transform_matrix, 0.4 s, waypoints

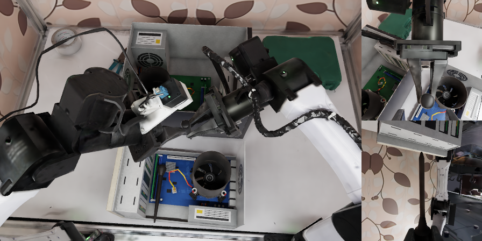R 226 -6 299, -32 86 -39, -92 -38 -8, 15. L 208 27 378, 36 -70 -61, -91 -40 -8, 38. Camera -3 1 857, 41 2 -91, 0 -100 -2
right matrix: 0.217 -0.922 -0.322 0.226 -0.338 -0.380 0.861 -0.006 -0.916 -0.078 -0.394 0.299; gripper: 0.015
left matrix: 0.191 -0.914 0.359 0.208 -0.588 -0.399 -0.704 0.027 0.786 -0.076 -0.614 0.378; gripper: 0.038

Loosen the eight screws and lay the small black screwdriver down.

right matrix: 0.215 -0.922 -0.322 0.226 -0.339 -0.380 0.861 -0.006 -0.916 -0.076 -0.394 0.299; gripper: 0.000
left matrix: 0.211 -0.916 0.342 0.205 -0.664 -0.392 -0.637 0.032 0.717 -0.093 -0.690 0.368; gripper: 0.039
